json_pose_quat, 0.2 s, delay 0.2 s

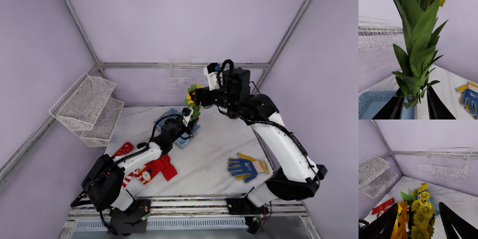R 378 -38 457, 78 51 -37, 48 -86 -17, 78. L 375 -33 287, 71 -71 -4, -71 -71 0, 35. Camera -55 56 795, 63 -1 -77, -1 -100 1
{"right": {"position": [0.378, -0.038, 0.457], "rotation": [0.207, -0.812, -0.165, -0.520], "gripper": 0.078}, "left": {"position": [0.375, -0.033, 0.287], "rotation": [0.263, 0.665, -0.277, 0.642], "gripper": 0.035}}

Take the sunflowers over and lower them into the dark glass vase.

{"right": {"position": [0.378, -0.037, 0.456], "rotation": [0.208, -0.812, -0.165, -0.520], "gripper": 0.038}, "left": {"rotation": [0.263, 0.665, -0.276, 0.642], "gripper": 0.000}}
